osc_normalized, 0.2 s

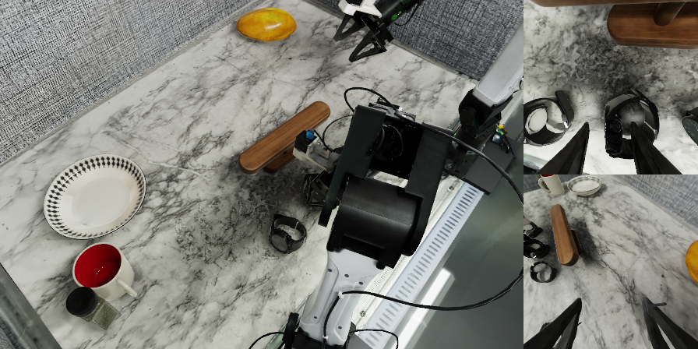R 334 -261 142, 38 66 -65, 86 -52 -2, 78. L 170 46 37, 38 20 -90, 5 -98 -20, 51. Camera -6 421 693, 37 -42 -83, -75 -66 0

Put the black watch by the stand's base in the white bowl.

[0.005, -0.003, 0.003, 0.000, 0.000, 0.000, -0.66, 0.000, 0.000, 0.000, 0.000, 0.000, 0.000, -0.09]
